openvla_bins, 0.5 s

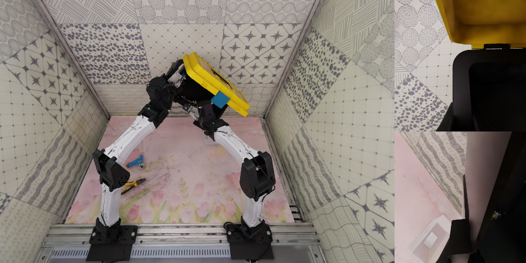R 20 -93 883, -15 -35 92, 56 -80 -21, 17. L -107 -266 740, 12 -86 49, 73 41 54, 19. Camera 884, 0 -63 -77

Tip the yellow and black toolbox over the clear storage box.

129 131 139 127 129 130 0 131 128 134 130 125 130 0
